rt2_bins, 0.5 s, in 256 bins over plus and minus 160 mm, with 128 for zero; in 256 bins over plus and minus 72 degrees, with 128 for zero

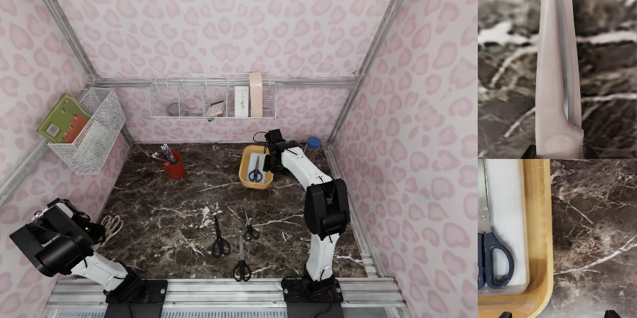R 443 -216 140, 37 -7 -93, -22 -97 -1, 56. L 181 512 36, 3 -1 -100, 22 98 0, 27. Camera -113 -59 885, 64 1 -77, 0 -100 -1

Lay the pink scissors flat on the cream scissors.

0 128 128 128 128 128 128 93 128 128 128 128 128 128 255
